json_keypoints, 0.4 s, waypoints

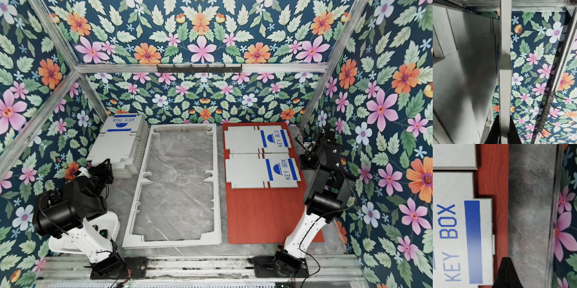R 402 -483 92, 29 0 -96, 1 -100 1, 0. L 403 430 142, 100 -2 -8, 8 0 100, 7. Camera -107 -62 916, 62 0 -79, -1 -100 0
{"right": {"points": [367.2, -483.1, 206.7, 401.7, -473.3, 91.7, 401.9, -493.3, 91.8]}, "left": {"points": [283.1, 431.9, 151.6, 403.8, 429.7, 156.0, 401.7, 429.6, 128.7]}}

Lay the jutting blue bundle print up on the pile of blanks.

{"right": {"points": [367.3, -483.7, 207.2, 402.0, -473.5, 92.3, 402.2, -493.5, 92.4]}, "left": {"points": [287.1, 430.3, 164.5, 407.6, 427.3, 148.1, 395.7, 427.0, 109.8]}}
